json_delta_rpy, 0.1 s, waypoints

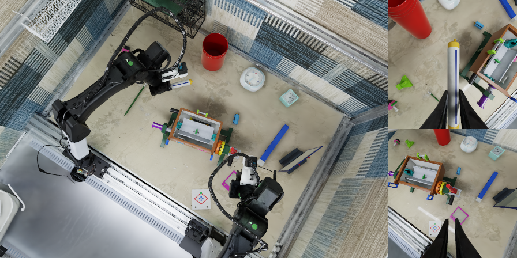R 266 -251 240, 48 38 -79, 50 -86 -11, 14. L 408 136 208, 23 -33 -92, -68 -73 9, 20. Camera 163 -126 1189, 16 9 -98, 53 -85 0

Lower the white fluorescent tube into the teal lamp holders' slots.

{"right": {"position": {"x": -0.1, "y": 0.1, "z": -0.2}, "rotation": {"roll": 0.1, "pitch": 0.1, "yaw": 0.0}, "grip": 0.14}, "left": {"position": {"x": -18.5, "y": -53.6, "z": 6.3}, "rotation": {"roll": -2.2, "pitch": 2.4, "yaw": -10.6}, "grip": 0.00}}
